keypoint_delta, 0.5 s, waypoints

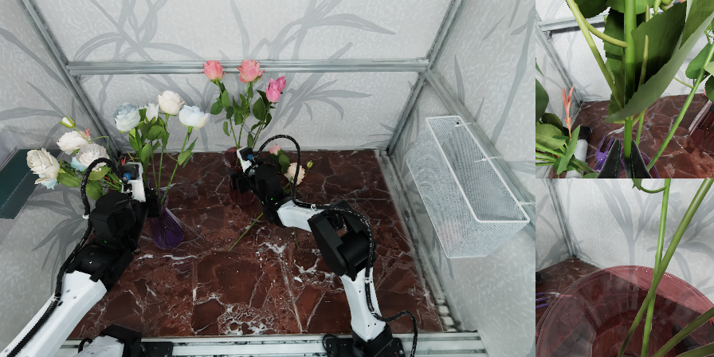R -99 705 628, -57 13 81, 82 0 58, 72. L -320 584 457, -9 20 98, 99 13 6, 8. Camera 882, 0 78 63, 100 0 0

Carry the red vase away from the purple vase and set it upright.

R500459500522519511482520483 L518547503483496500500492501
